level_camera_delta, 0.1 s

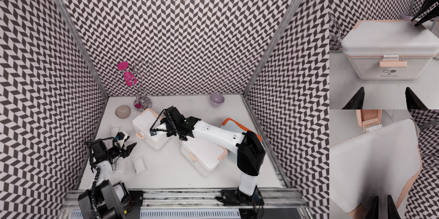R -42 706 445, -55 70 45, -26 -65 71, 11. L -217 749 376, 63 31 71, 75 1 -66, 59. Camera 878, -3 78 63, 100 3 0

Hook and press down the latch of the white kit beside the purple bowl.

R507515494498499499500 L504498499500502498501
